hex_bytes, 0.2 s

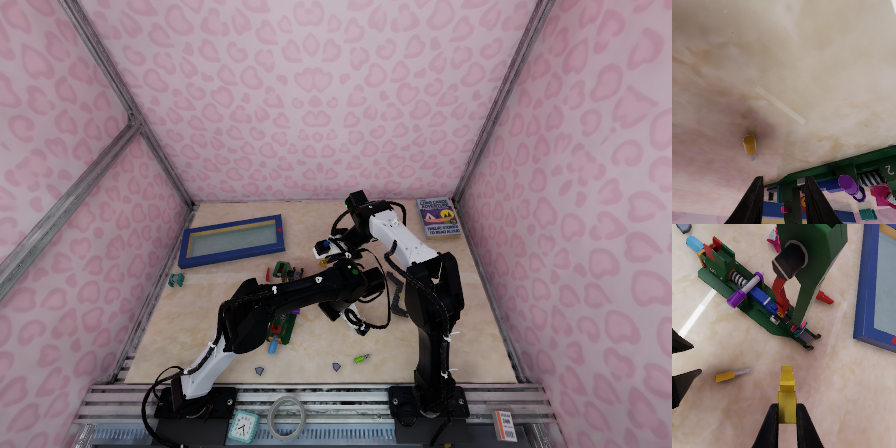R -32 719 466, -65 76 -8, -41 -26 87, 13. L -30 820 358, -27 94 21, -68 -3 -73, 30. Camera 884, -1 77 64, 100 2 0

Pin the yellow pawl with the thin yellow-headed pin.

800800800800800800FFF8097BF81C8227CE834ACD
